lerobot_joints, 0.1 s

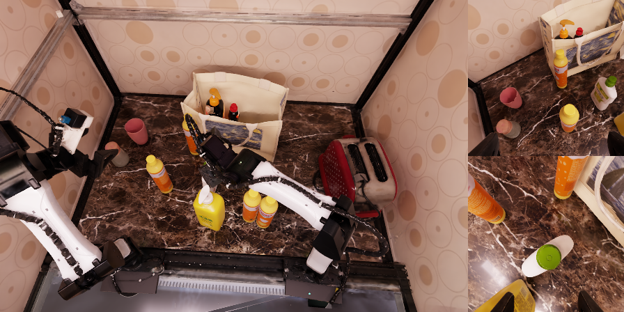R joints 62 98 93 -52 9 13, 260 48 223, 42 37 -83, 66 -75 0, 56. L joints 39 68 108 -95 50 58, 216 316 424, 77 -35 -53, -50 -86 -15, 95. Camera -119 -42 977, 50 3 -87, 6 -100 0
{"right_j1.pos": 62.2, "right_j2.pos": 97.9, "right_j3.pos": 93.3, "right_j4.pos": -52.5, "right_j5.pos": 9.4, "right_j6.pos": 13.1, "right_grip.pos": 59, "left_j1.pos": 38.6, "left_j2.pos": 67.6, "left_j3.pos": 108.4, "left_j4.pos": -95.4, "left_j5.pos": 50.1, "left_j6.pos": 57.7, "left_grip.pos": 100}

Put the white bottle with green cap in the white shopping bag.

{"right_j1.pos": 60.4, "right_j2.pos": 104.1, "right_j3.pos": 91.0, "right_j4.pos": -43.0, "right_j5.pos": 8.6, "right_j6.pos": 11.7, "right_grip.pos": 60, "left_j1.pos": 38.6, "left_j2.pos": 67.6, "left_j3.pos": 108.4, "left_j4.pos": -95.4, "left_j5.pos": 50.1, "left_j6.pos": 57.7, "left_grip.pos": 100}
